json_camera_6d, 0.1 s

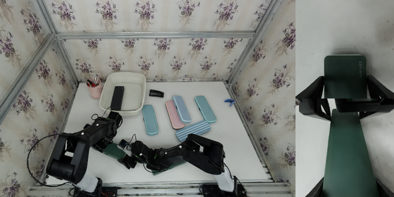R -131 299 874, -78 11 62, 42 -64 64, 69. L -258 244 894, -45 48 75, 40 -65 65, 68. Camera 878, 1 -64 -77
{"right": {"position": [-0.131, 0.299, 0.874], "rotation": [-0.468, -0.759, -0.453, 0.421, -0.642, 0.640], "gripper": 0.069}, "left": {"position": [-0.258, 0.244, 0.894], "rotation": [-0.802, -0.589, -0.099, 0.397, -0.649, 0.649], "gripper": 0.068}}

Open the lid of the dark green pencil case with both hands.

{"right": {"position": [-0.132, 0.302, 0.873], "rotation": [-0.491, -0.723, -0.486, 0.408, -0.684, 0.605], "gripper": 0.027}, "left": {"position": [-0.259, 0.241, 0.885], "rotation": [-0.773, -0.633, -0.036, 0.359, -0.484, 0.798], "gripper": 0.027}}
